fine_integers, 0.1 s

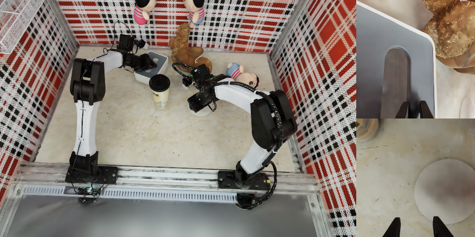R 312 -107 80, 25 22 -94, 64 -77 -1, 38. L 555 102 65, 36 -70 -61, -27 -71 66, 12. Camera -198 -30 852, 49 0 -87, 3 -100 2
31161,-10745,7956,-28059,-10157,-4767,3820,55467,10246,6512,22875,-1396,5762,1199

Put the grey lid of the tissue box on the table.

31170,-10771,7949,-28075,-10158,-4772,3844,55396,10422,9115,22917,-1527,5713,574
